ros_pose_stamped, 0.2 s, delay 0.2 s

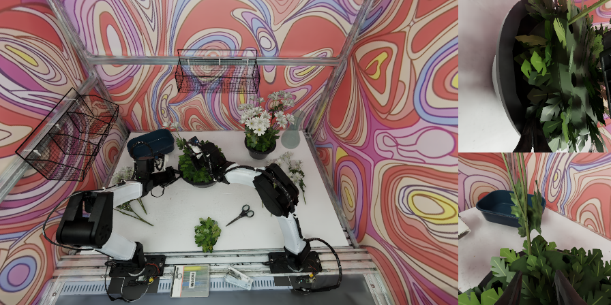R 439 115 153, 69 63 -35, 69 -72 4, 31. L 364 175 90, 55 -64 -54, -5 -67 74, 4. Camera -145 -34 857, 64 -2 -77, -2 -100 1
right_pose: {position: {x: 0.4393, y: 0.1149, z: 0.1533}, orientation: {x: -0.757, y: -0.316, z: -0.537, w: 0.195}}
right_gripper: {position: 0.0310}
left_pose: {position: {x: 0.3641, y: 0.1751, z: 0.0895}, orientation: {x: 0.872, y: 0.094, z: 0.271, w: 0.397}}
left_gripper: {position: 0.0038}

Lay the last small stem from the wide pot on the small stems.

right_pose: {position: {x: 0.4403, y: 0.1270, z: 0.1612}, orientation: {x: -0.742, y: -0.318, z: -0.551, w: 0.211}}
right_gripper: {position: 0.0312}
left_pose: {position: {x: 0.3527, y: 0.1790, z: 0.0704}, orientation: {x: 0.886, y: 0.116, z: 0.238, w: 0.382}}
left_gripper: {position: 0.0033}
